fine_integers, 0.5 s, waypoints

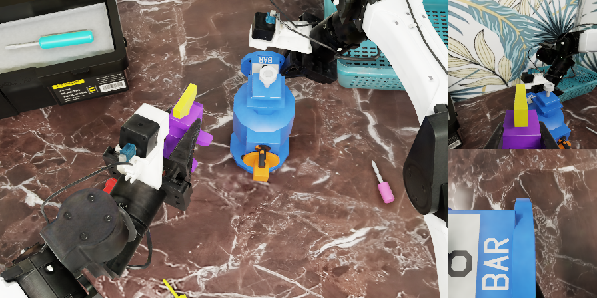R 485 -92 94, 3 55 -84, 100 -6 0, 9. L 302 57 270, 90 -44 -4, -44 -90 -1, 32. Camera 7 -2 857, 41 1 -91, 0 -100 -1
48523,-9236,9367,-19554,-18412,-5819,888,30230,5664,27033,20079,-4778,19354,3183

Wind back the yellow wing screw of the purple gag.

47904,-9639,9327,-19567,-18216,-5685,0,30214,5656,27051,20082,-4781,19352,0
